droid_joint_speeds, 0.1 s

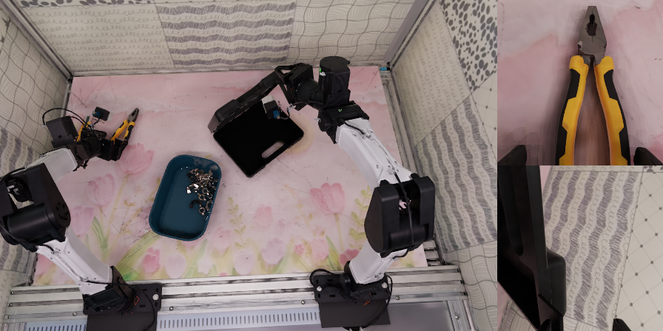R joints 10 103 81 -1 -25 -102, 520 -141 247, 75 56 -36, 27 24 93, 43. L joints 18 117 68 -6 26 34, 474 381 23, 63 -26 -73, -40 -92 -2, 77. Camera -8 -29 924, 38 -2 -92, -5 -100 0

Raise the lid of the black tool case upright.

[-0.02, -0.01, 0.01, -0.01, -0.06, 0.00, 0.55, 0.00, -0.01, -0.03, 0.04, 0.01, -0.02, 0.60]
